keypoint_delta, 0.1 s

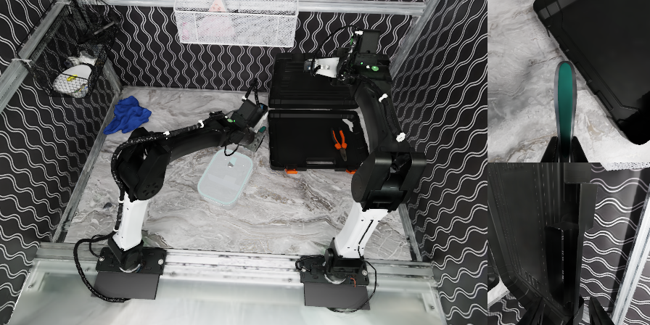R 291 528 692, 2 50 87, 1 -87 50, 39. L 41 745 565, 32 80 50, 83 2 -56, 12. Camera 855, 1 85 53, 100 -1 0

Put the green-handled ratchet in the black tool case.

R500504508497493505497500499 L539491509518492492543493483
